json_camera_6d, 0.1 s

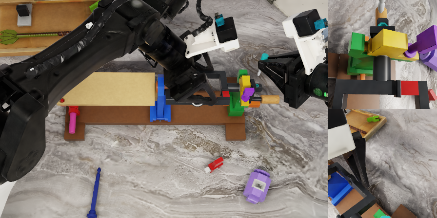R 181 -79 745, -69 -34 64, 70 -52 49, 10. L 84 -48 785, 69 49 53, 1 73 -69, 79. Camera 834, 3 -36 -93
{"right": {"position": [0.181, -0.079, 0.745], "rotation": [-0.167, -0.786, -0.595, 0.700, -0.520, 0.490], "gripper": 0.010}, "left": {"position": [0.084, -0.048, 0.785], "rotation": [0.722, -0.481, -0.498, 0.012, 0.728, -0.685], "gripper": 0.079}}

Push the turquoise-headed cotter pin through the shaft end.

{"right": {"position": [0.181, -0.075, 0.749], "rotation": [-0.164, -0.790, -0.591, 0.699, -0.516, 0.495], "gripper": 0.000}, "left": {"position": [0.084, -0.048, 0.785], "rotation": [0.720, -0.484, -0.497, 0.013, 0.726, -0.687], "gripper": 0.038}}
